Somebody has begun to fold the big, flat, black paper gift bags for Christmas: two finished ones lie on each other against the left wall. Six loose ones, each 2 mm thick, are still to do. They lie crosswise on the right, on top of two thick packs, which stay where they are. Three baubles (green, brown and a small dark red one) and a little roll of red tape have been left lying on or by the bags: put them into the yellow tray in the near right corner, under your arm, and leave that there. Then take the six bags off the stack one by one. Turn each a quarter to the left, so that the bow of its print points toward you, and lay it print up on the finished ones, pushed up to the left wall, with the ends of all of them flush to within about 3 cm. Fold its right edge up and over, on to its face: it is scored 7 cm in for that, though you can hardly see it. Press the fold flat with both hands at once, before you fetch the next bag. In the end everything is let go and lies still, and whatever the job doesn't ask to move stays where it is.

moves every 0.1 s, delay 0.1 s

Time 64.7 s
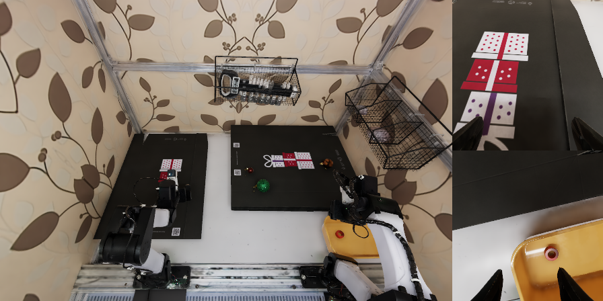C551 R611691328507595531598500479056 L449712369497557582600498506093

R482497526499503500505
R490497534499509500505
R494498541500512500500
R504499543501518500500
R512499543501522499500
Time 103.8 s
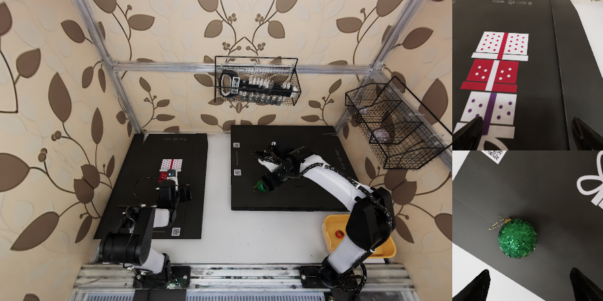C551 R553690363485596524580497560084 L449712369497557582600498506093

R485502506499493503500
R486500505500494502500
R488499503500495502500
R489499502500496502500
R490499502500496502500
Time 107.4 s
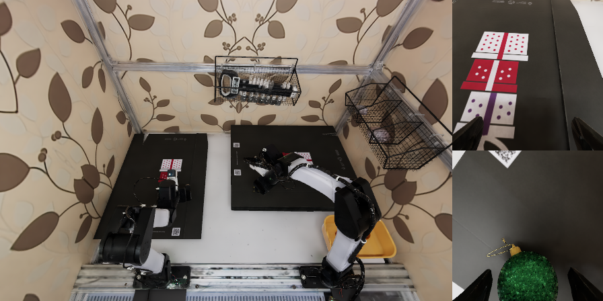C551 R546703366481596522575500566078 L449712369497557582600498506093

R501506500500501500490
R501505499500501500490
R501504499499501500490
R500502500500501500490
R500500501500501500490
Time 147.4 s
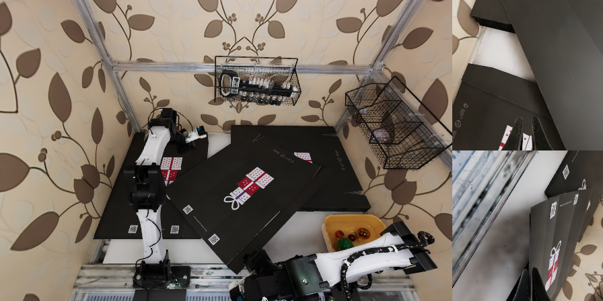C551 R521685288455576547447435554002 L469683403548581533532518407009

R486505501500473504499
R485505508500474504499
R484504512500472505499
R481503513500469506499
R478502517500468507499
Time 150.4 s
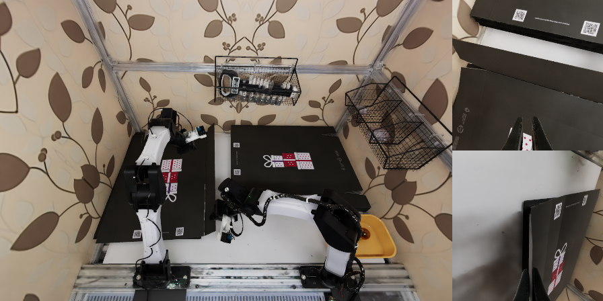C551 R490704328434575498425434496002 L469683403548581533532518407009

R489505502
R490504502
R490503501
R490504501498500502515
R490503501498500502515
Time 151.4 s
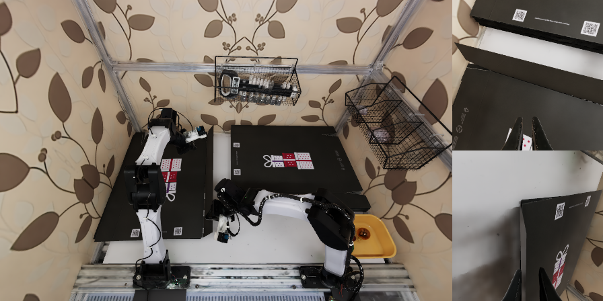C551 R487706329435576498425435496016 L469683403548581533532518407009

R499498499
hold
hold
hold
R497497500500501499500 L500503502501500500500
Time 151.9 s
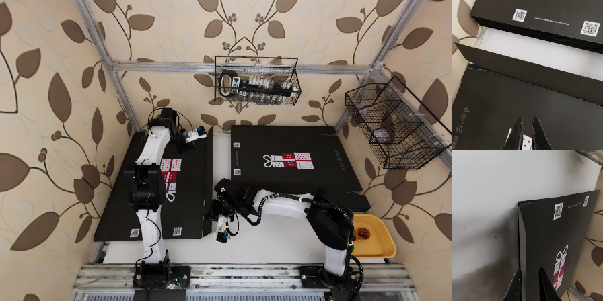C551 R486705328434575497425434497016 L469683403548581533532518407009

R493494500499502498500 L500506505502500501500
R480494500500503496520 L500511506
R470498499500504494520 L499514507
R467506499500505492525 L499517507
R472514500500506490515 L499519507
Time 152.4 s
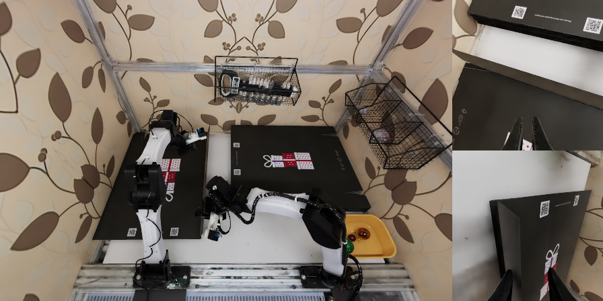C551 R477701329432574497426432498039 L469686403548581532532518407009

R480519501500506490510 L499516510
R484522501500506490500 L499514512504500501500
R490523501500505492500 L499525513503500501500
R494522501501504493500 L499541512
R499518501501503494500 L499540510
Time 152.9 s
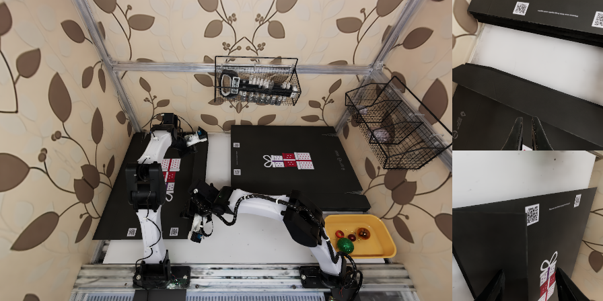C551 R465704328436577499423436501052 L469690405548580535532521408009

R501516502501503495500 L499547509
R501515501501502496500 L499553508
R501516501502502496500 L499556506
R501519500502502496500 L498558505498500501500
R501521501502501496500 L498557504497500501500
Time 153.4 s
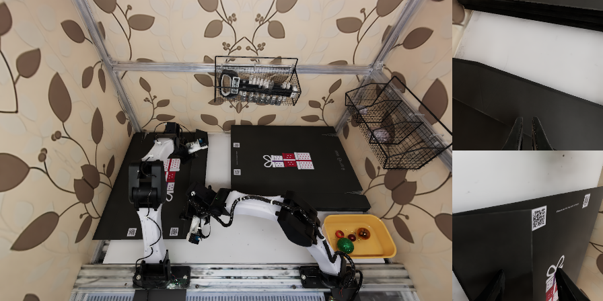C551 R464709328438579500421438503052 L469704405548581534532520407009

R509528499500502493500 L494552499495499504500
R515534497499502490500 L491546495493499505500
R520536496499502488500 L489540492493498506500
R520533496499502488500 L491532494494498505500
R523538494499502486500 L492531492493499505500
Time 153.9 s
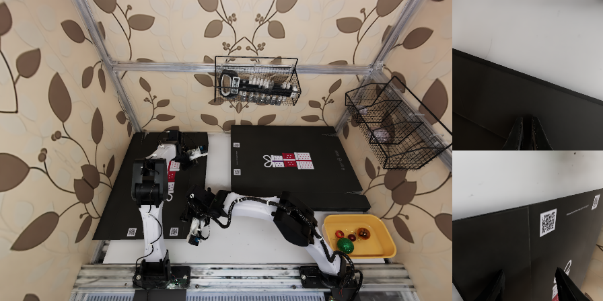C551 R464712328440580499420440503052 L468715404546583531532517407009

R526542494498502485500 L492531492493499505500
R528545493498502484500 L491533490492499506500
R529547493498502483500 L490535489491498506500
R531549492497502483500 L490537488491498506500
R533551491497502482500 L490538486490498506500
R534553490497502481500 L489540485490498507500
R536556490496502480500 L488542484489498507500
R537557489496502480500 L487543483489498507500
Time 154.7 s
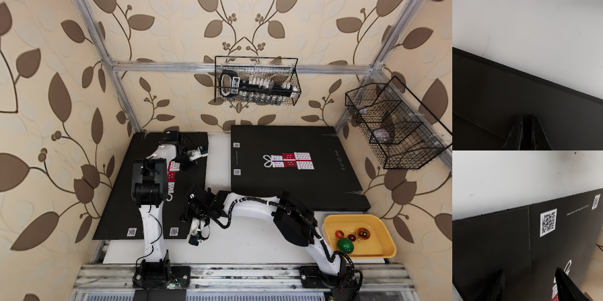C551 R464712328439580500420439503052 L468716403545584531533517407009

R536556489496502480500 L487542483489498507500
R536556489496502480500 L488542483489498507500
R536556489496502479500 L488542483489498507500
R536556489496502479500 L487542483489498507500
R536556489496502479500 L488542483489498507500
R536556489496502479500 L488542483488498507500
R536556489496502479500 L488542483488498507500
R536556490496502479500 L488542483489498507500
R526540492497501485500 L491530488491499505500
R516524494498500491500 L495518492494499503500
R510512496498500494500 L497508493496500502500
R505499499499500497500 L499499495497500501500
R506488502500503498500 L498489497498500501500
R507478505500506499500 L498478500500500501500
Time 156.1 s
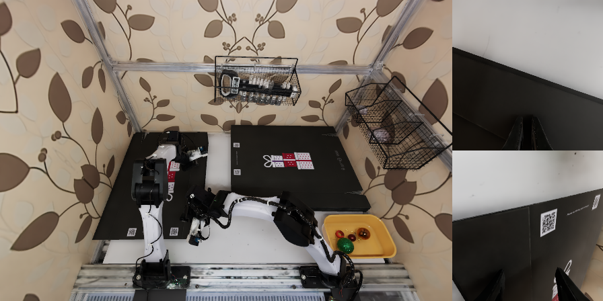C551 R464712328440580500420440503052 L468716403545584531533517407009

R518473507500512499500 L498477501
R529467509501518499500 L499477504
R539468509502524499500 L499480503
R543475509502527498500 L499482503501500501500
R544485511501528497505 L500481502
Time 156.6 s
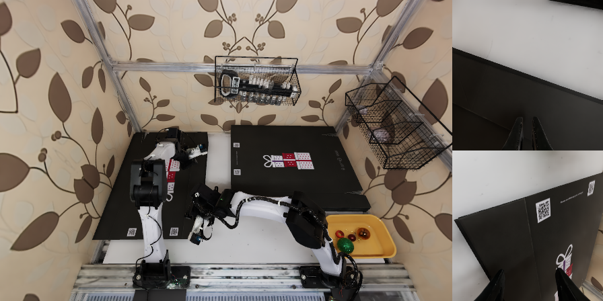C551 R471705329441581507421441517052 L468711402545584530533515407009

R543491512501529497505 L500477502501501500500
R544491511501529497500 L500473501
R544489511502530498500 L500470501
R543486510503529498500 L502467501
R543486509503529498500 L503465501502501499500
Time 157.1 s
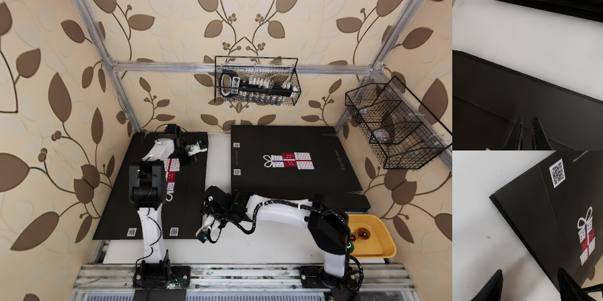C551 R487703331450583523428445543056 L468704402545584529533515407009

R544488507502528497500 L503464501
R546491506501528497500 L503464500
R547493506501528496505 L503466500502501498500
R548494506501528496505 L503468499502501498500
R547495508501528496500 L503471498501502498500
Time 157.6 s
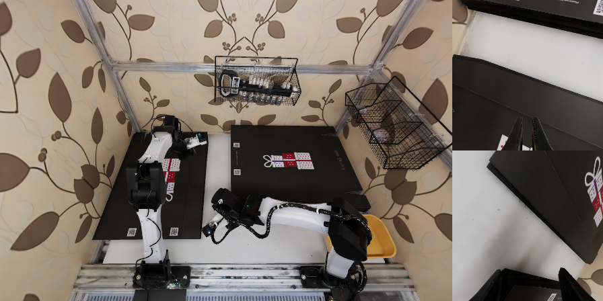C551 R499699333460584537445445563060 L468693403545583531533517407009

R547496509501528495500 L504472499501502498500
R546498512502528495500 L504474500502502497500
R546500514502528495500 L505480499501502497500
R545503517502528495500 L504484499501502498500
R545504521502529495500 L505483501502502498500
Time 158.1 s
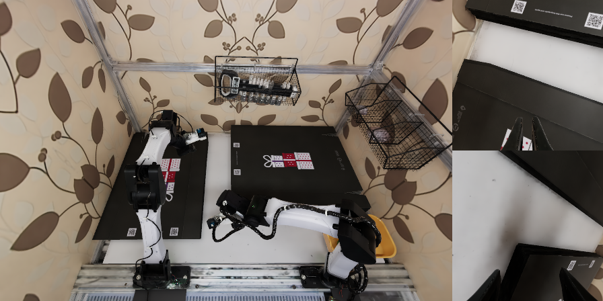C551 R510699336475585546465448578061 L468685402546583532532518407009

R536502517502522496500 L504487501502502498500
R532504516502519495505 L503490501
R527506514502517495505 L503492501
R526507515502516494500 L503492502
R523507515502514494500 L504492502502501498500
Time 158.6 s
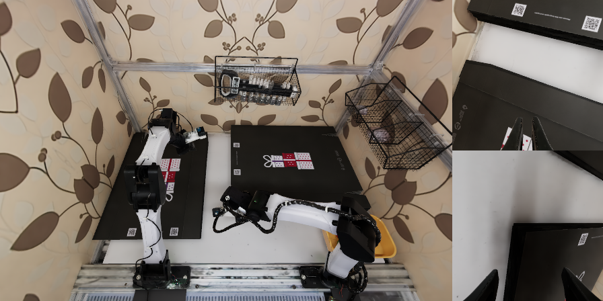C551 R519700341487586550485449584065 L468683402546583532532518407009

R521505514502512495500 L503492503502501498500
R519503513502510495500 L503494502
R517502512503510495500 L502495502
R516502511503509495500
R517502511502509495500
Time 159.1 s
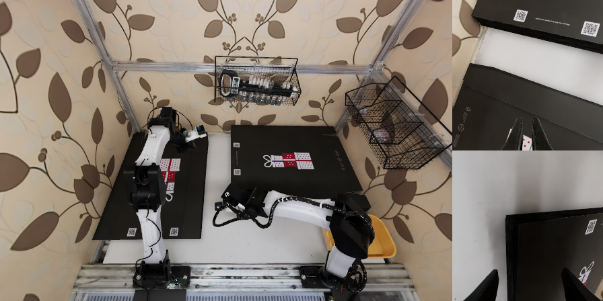C551 R522703345494586550495450586065 L469681403548582533532519407009

R517502510502508495500
R515501509502506495500
R513500506503504495500
R512500505503503494500
R512499505503502494500
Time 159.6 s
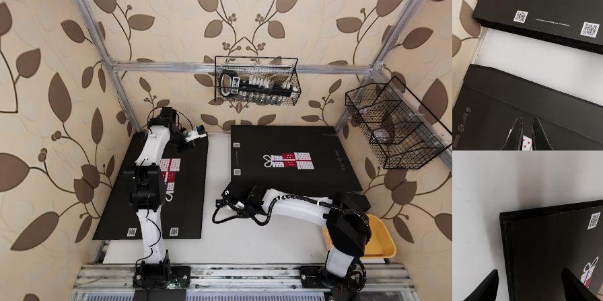C551 R524703346497587550500450587065 L469681403548581533532519407009

R512499504503502495500
R511499504503502495500
R510499503502502495500
R508500502501501496500
R505500501
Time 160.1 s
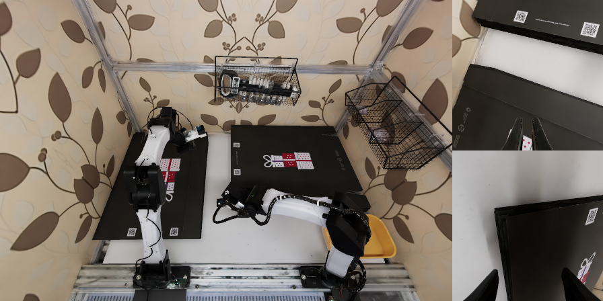C551 R525703347500585552499448585065 L469681403548581533532519407009

R502500501
hold
hold
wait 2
R497509500495499502500
R496517500491498503500
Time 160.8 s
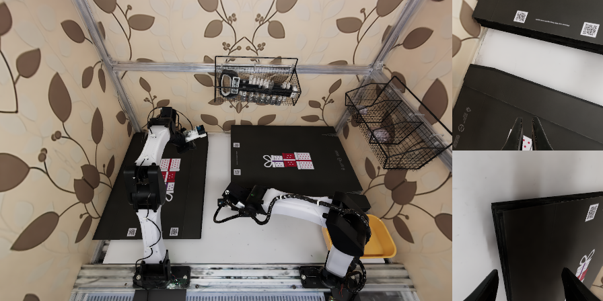C551 R527703348502585552499448585065 L469681403548581533532519407009

R495525501489499503500
R494528502490499503500
R493526500493498503500
R493523498496498503500
R493515500500499504500
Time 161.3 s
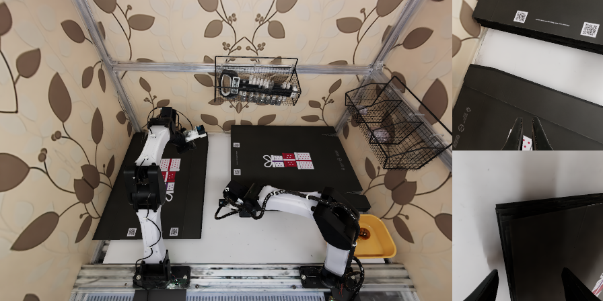C551 R528712349504590543500456590065 L469681403548581533532519407009

R494513501503500503500
R496509494509499502486
R497507487514498501486
R501507477515497500479
R502508471513496500486
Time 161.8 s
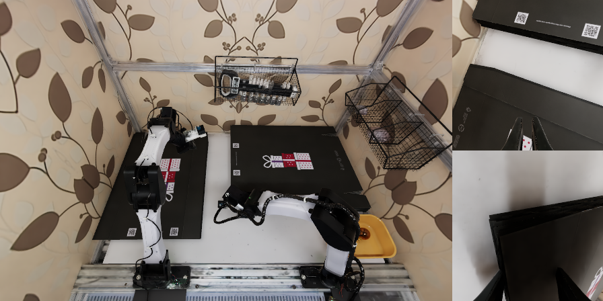C551 R526714350502584555501445584050 L469681403548581533532519407009

R503506468509495499477
R503505470505495498483
R504503478501496498480
R506504485497497497488
R506498490495497497487
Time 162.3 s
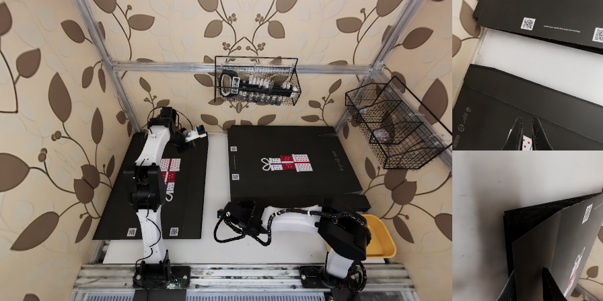C551 R526710345500572570497430572020 L469681403548581533532519407009

R507496493493497496491
R505489495493497497485
R504486496492497498489
R504491491490496498500
R504493489491497498500
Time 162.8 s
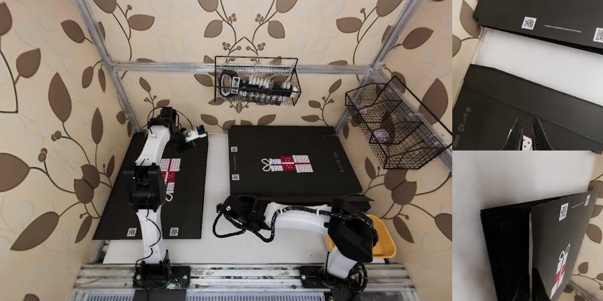C551 R525702347499570571498429570001 L469681403548581533532519407009

R501490489494497499500
R499487490496497500500
R499488492497497500499
R500490494
R501491495
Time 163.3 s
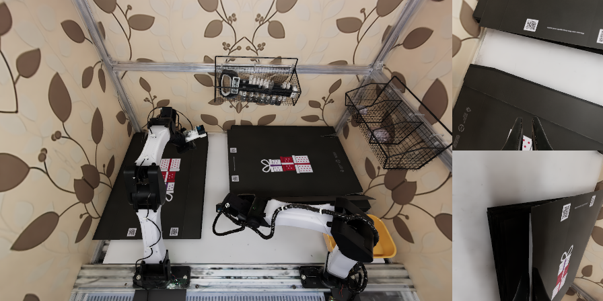C551 R525701346499574567496433574001 L469681403548581533532519407009

R501492495
R501492496
R501491496
R501492497
R501495498
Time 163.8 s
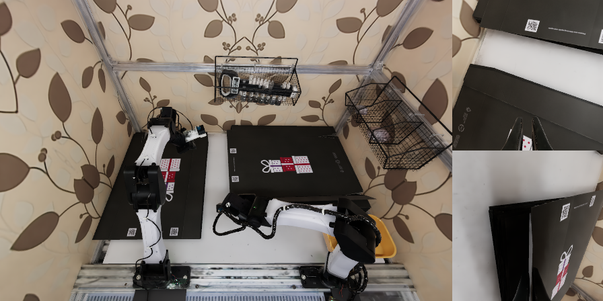C551 R525699345499575566496434575001 L469681403548581533532519407009

hold
hold
hold
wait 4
R501493492
R505487484499500501499
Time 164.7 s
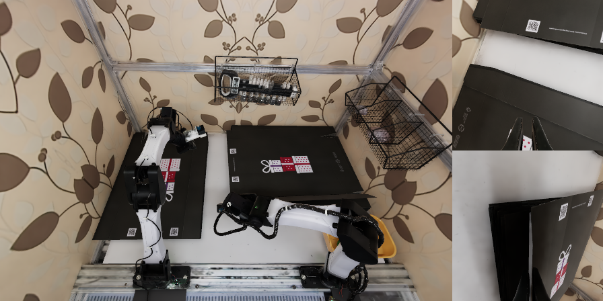C551 R525698345498575566495434575002 L469681403548581533532519407009

R503476468500499504499
R501469458500498506499
R499476453500497505499
R498484455500497505499
R498491459500498504499
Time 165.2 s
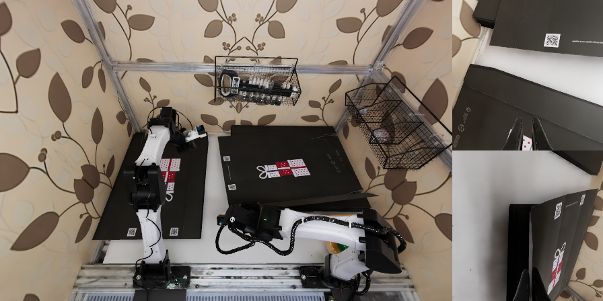C551 R524689330489575565490434575002 L469681403548581533532519407009

R500496474500501504499
R500497474500500504499
R498496472501498504499
R495495463501496504499
R496497471501497504499
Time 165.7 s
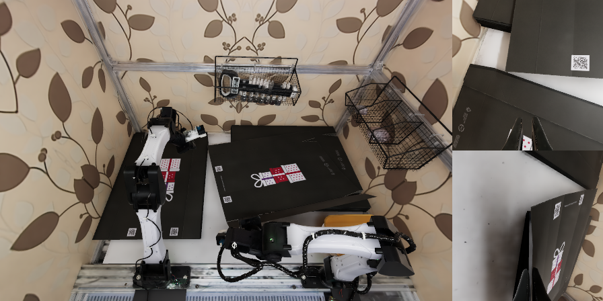C551 R522686315482575563483434574002 L469681403548581533532519407009

R497497472500496504499
R498496471500494504499
R496495463500490504499
R497498473500493504499
R498501474500490503499
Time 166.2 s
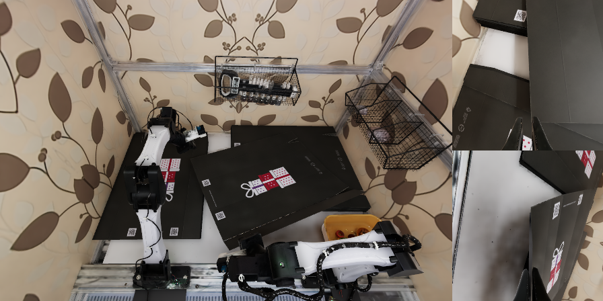C551 R520683300471575559472434570002 L469681403548581533532519407009

R498503472500486502499
R495503470500480502499
R491501470500476502499
R489503478500476502499
R489504482500475502499
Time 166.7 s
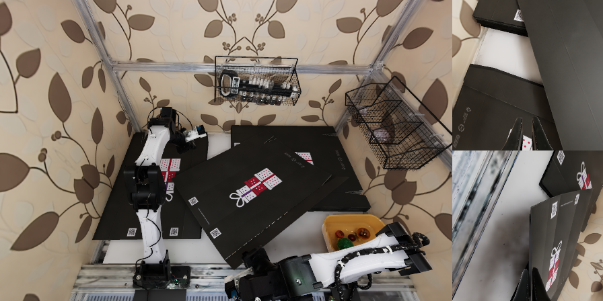C551 R521684290459575552456434561002 L469681403548581533532519407009

R488506488500474502499
R488505492499473503499
R486504499499473504499
R485504506499473504499
R483504510500471505499
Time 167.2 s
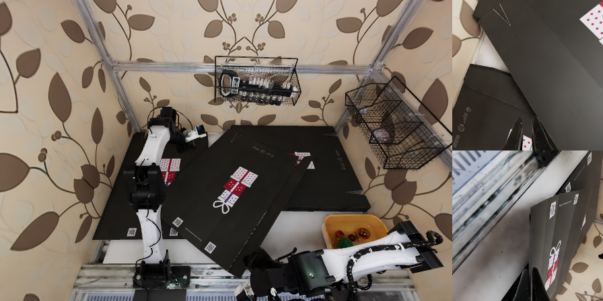C551 R521686288447576538438435543001 L469681403548581533532519407009

R482503511500468506499
R480502515500468507499
R477501518500468508499
R475503523500472508499
R474506526500475507499
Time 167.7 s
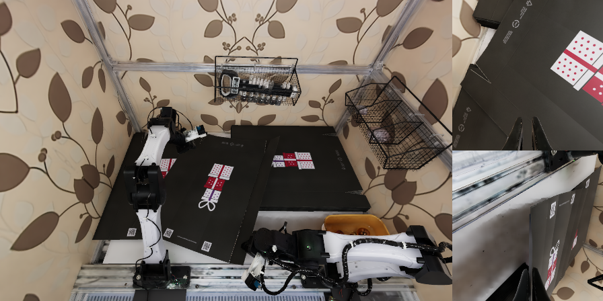C551 R519689299438575523428434523001 L469681403548581533532519407009

R476508523500479506499
R474507524499481506499
R471501527499483508499
R468499533499484508499
R472496525500487508499
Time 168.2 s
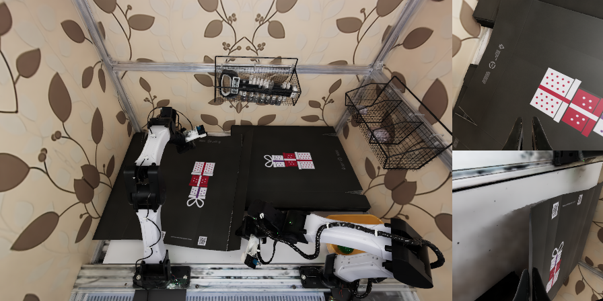C551 R514695312437577510424436510001 L469681403548581533532519407009

R471498524500488508499
R469502524499489507499
R468503526499490507499
R465505524499492506499
R464506518499493506499
